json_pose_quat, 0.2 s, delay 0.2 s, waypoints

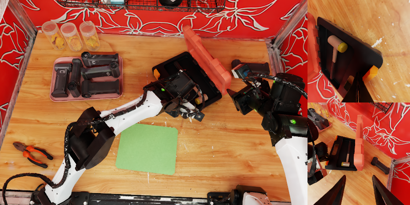R 341 -281 225, 76 27 -59, 50 -82 28, 59. L 364 -120 42, 33 -34 -88, -74 49 -47, 2. Camera -2 -4 852, 41 -1 -91, 0 -100 2
{"right": {"position": [0.341, -0.281, 0.225], "rotation": [0.005, 0.838, 0.303, 0.454], "gripper": 0.059}, "left": {"position": [0.364, -0.120, 0.042], "rotation": [0.070, -0.448, 0.859, -0.236], "gripper": 0.002}}

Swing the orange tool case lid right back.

{"right": {"position": [0.345, -0.282, 0.232], "rotation": [0.019, 0.831, 0.301, 0.468], "gripper": 0.060}, "left": {"position": [0.345, -0.116, 0.034], "rotation": [0.050, -0.448, 0.867, -0.211], "gripper": 0.003}}
